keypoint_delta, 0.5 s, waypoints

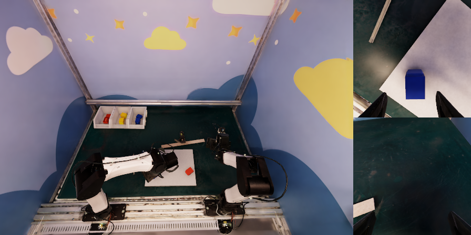R 288 831 537, 13 62 77, 98 2 -18, 97. L -113 815 323, -23 94 25, 78 2 63, 66. Camera 891, 2 74 67, 100 -3 0

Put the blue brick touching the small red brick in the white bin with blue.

R500500500500500500500500500 L500522507505500504499503497
